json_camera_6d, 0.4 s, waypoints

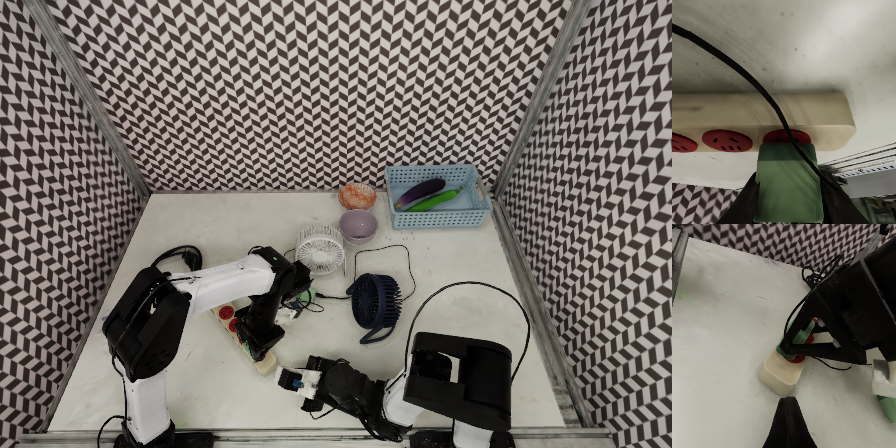R -103 313 784, -84 -11 53, 30 -91 28, 0. L -187 279 824, -30 80 52, 68 56 -48, 40. Camera 875, -1 -64 -77
{"right": {"position": [-0.103, 0.313, 0.784], "rotation": [-0.451, -0.391, -0.802, 0.299, -0.913, 0.277], "gripper": 0.000}, "left": {"position": [-0.187, 0.279, 0.824], "rotation": [0.672, -0.208, 0.710, 0.676, 0.563, -0.475], "gripper": 0.040}}

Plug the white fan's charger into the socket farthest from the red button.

{"right": {"position": [-0.103, 0.313, 0.784], "rotation": [-0.450, -0.392, -0.802, 0.300, -0.913, 0.277], "gripper": 0.000}, "left": {"position": [-0.186, 0.276, 0.822], "rotation": [0.675, -0.216, 0.706, 0.677, 0.563, -0.475], "gripper": 0.056}}
